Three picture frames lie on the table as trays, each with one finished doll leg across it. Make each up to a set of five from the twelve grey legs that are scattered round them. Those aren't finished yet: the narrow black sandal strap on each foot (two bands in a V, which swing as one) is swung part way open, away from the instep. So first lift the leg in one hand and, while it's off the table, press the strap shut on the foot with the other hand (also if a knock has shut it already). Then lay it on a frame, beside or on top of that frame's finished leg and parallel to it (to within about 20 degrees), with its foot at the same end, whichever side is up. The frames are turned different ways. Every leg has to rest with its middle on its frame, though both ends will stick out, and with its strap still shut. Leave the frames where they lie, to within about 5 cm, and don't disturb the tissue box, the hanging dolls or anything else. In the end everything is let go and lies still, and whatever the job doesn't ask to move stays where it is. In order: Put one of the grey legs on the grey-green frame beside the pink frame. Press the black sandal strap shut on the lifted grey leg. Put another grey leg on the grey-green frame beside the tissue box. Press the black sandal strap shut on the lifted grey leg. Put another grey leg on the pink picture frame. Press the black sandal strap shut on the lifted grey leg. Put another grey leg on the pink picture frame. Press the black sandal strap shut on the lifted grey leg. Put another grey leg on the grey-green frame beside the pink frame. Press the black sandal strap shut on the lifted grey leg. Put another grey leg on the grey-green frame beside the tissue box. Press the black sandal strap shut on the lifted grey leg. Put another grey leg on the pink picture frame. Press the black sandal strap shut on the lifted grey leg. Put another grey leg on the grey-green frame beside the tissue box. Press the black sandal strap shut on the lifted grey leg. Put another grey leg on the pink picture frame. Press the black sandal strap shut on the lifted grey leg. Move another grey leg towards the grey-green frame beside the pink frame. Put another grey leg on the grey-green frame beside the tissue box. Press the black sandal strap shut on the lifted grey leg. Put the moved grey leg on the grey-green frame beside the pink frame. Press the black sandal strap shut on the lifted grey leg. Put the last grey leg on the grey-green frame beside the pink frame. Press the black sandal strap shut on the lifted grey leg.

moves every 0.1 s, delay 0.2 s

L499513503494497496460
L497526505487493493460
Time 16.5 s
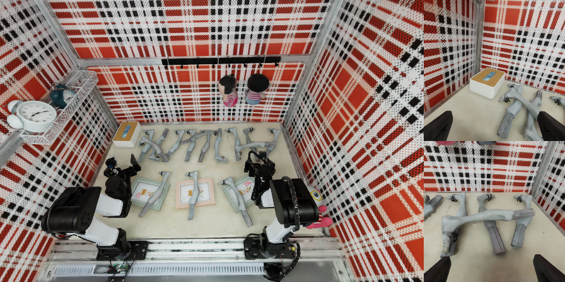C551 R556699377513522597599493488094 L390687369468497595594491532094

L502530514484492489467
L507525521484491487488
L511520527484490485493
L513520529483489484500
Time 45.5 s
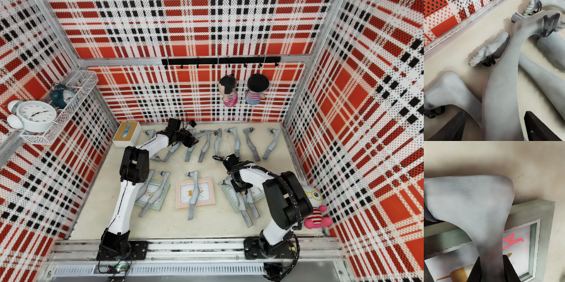C551 R538719348527593523588466534022 L467718427558566548562502422064

L500496500
L500496500
L500497500
L500498500
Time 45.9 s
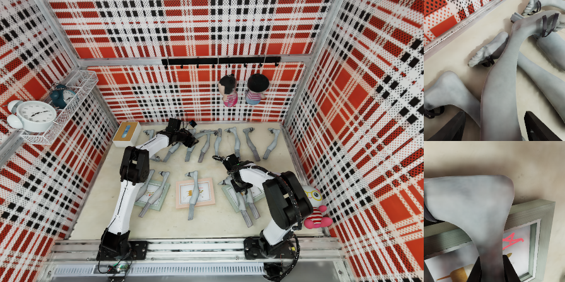C551 R538719348527593523588466534022 L467718427558566548562502422064

L500498500
L500498500
L500497500
L500498500
L500498500
L500498500
L500498500
L499498500
R500500500500500500515 L500498500501500500460
R500500500500500500515 L500498500500500500460
R500500500500500500512 L500498500500500500472
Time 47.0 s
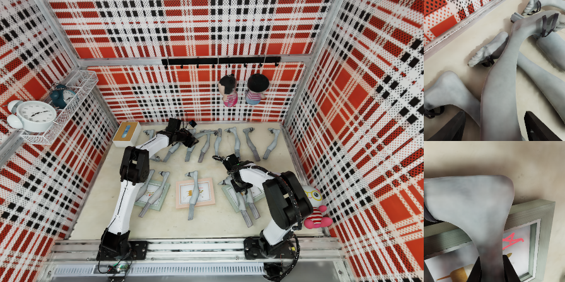C551 R538719348527593523588466534023 L467718427558566548562502422047

L499498500500500500487
L499498500500500500489
L499498500500500500489
L500498500500500500489
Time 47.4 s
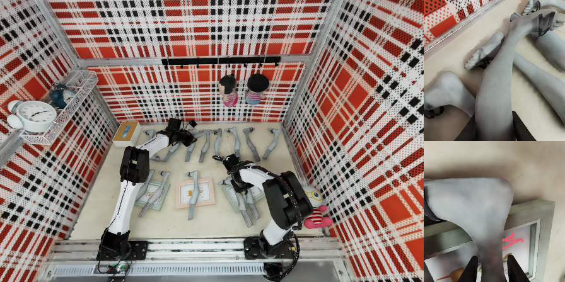C551 R538719348527593523588466534035 L467718427558566548562502422031

R499491489496501499500
R499482478492502499500
R479463486494501508540
R458444500499501519540
R444433528506504536527 L498494492495500501490
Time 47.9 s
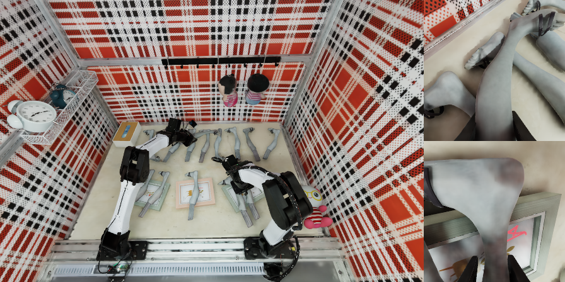C551 R537717344528594517587467536053 L467718427558566548562502422031

R441432545508507547507 L496490485490500502490
R448440557507510554500 L495465481489499500490
R453444565507511558500 L496440480490498498490
R453450571507510560500 L491433461486497497490
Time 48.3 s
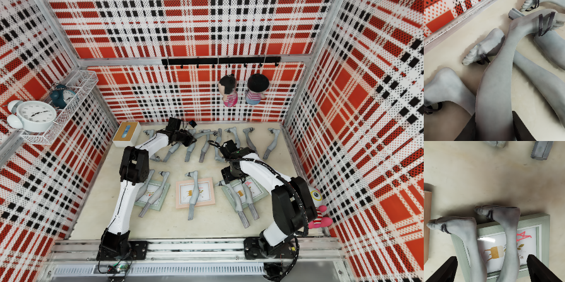C551 R522697357494596527596498529080 L466717424556571543562498422031

R451451575508509561500 L487434443481497496490
R455455572509507556500 L482455424475496496490
R461456568510507551500 L480479415471496497490
R466466554509504539500 L480500423471496498490
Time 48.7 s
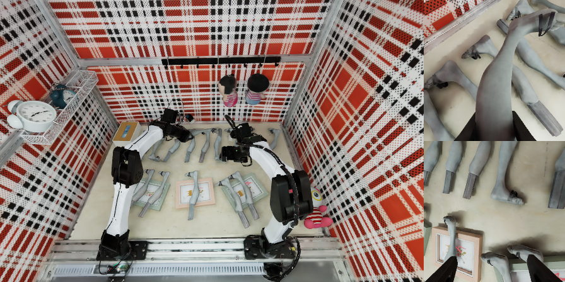C551 R513689377451580535587546515080 L463694411556575535565487425031

R470475544508502530500 L481507436473496498490
R473482531507500519500 L485505456480497498490
R476487523506499513500 L489501469486498498490
R483486516506498509500 L494499482492499497490
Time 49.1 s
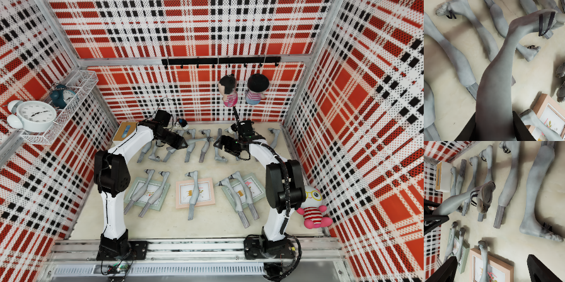C551 R506688389433563540571569510080 L457692390554582518568470433031

R487483512506498507500 L498500489495499497490
R492482511507498505500 L499501493497500497490
R494482511507498505500 L500501495497500497490
R494483510506498504500 L500501496498500497490
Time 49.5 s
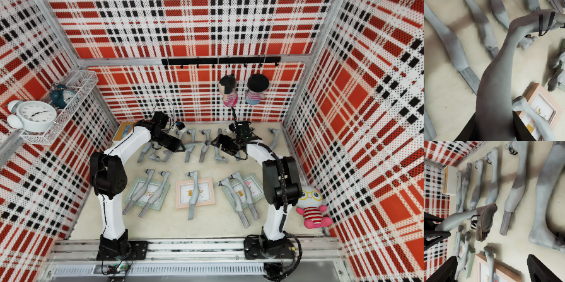C551 R503689391431560540569572510080 L456691386554583514568466435030

R494483510506498504500 L500500497498500497490
R495486509505499503500 L500500498
R497491505504499502500
R499497502
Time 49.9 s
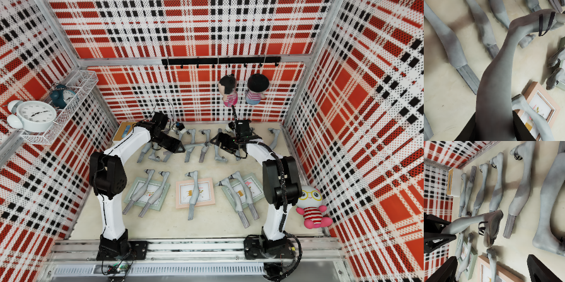C551 R502685393429557542567573514080 L455691386555582513568464436030

hold
hold
hold
hold
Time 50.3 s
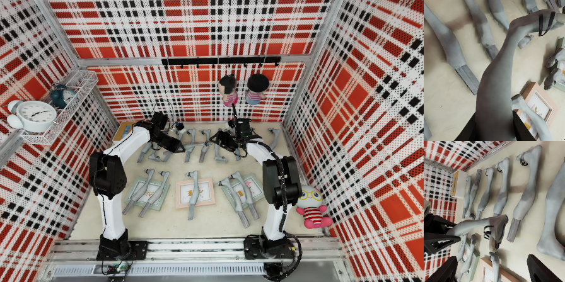C551 R501684394428555542566574515080 L456691385556582512568463436030

hold
R489518508500502501500
R477535516500503501500
R471534519501503501500
R473526518501503500500
R485509514503503500500
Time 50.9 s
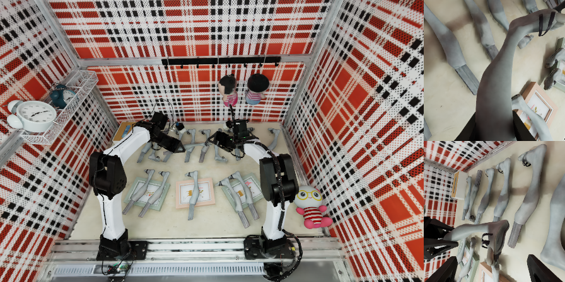C551 R495692396427555541565575515080 L456691385556582512568463436030

R493497513504503500500
R501494510504503500500
R506497506502503500500
R506500503501503499460
